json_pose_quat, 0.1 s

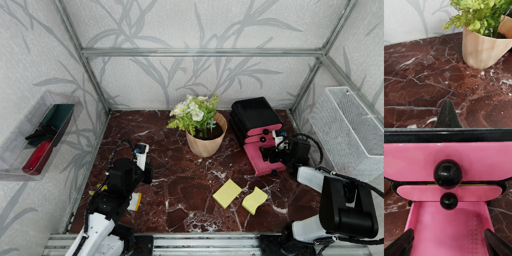R 392 -313 112, 82 20 -53, 23 -97 -1, 87. L 264 224 208, 86 -28 -43, -30 -95 1, 0. Camera -131 57 882, 64 0 -77, 0 -100 0
{"right": {"position": [0.392, -0.313, 0.112], "rotation": [0.061, -0.868, -0.100, -0.482], "gripper": 0.087}, "left": {"position": [0.264, 0.224, 0.208], "rotation": [0.084, 0.837, -0.128, 0.525], "gripper": 0.000}}

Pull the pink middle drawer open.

{"right": {"position": [0.396, -0.313, 0.119], "rotation": [0.060, -0.862, -0.102, -0.494], "gripper": 0.088}}
